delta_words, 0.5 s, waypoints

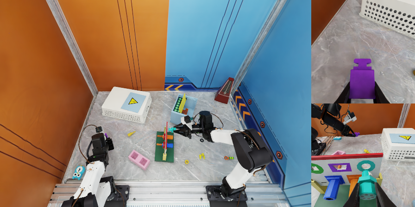R 118 759 433, -97 21 8, 9 2 100, 26. L -312 821 391, -24 65 72, 95 1 31, 34. Camera 900, 0 77 64, 100 0 0

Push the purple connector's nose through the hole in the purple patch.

R right 0 close 26 L right 106 up 17 near 5 tipnear 3 cw 39 tipleft 1 close 34
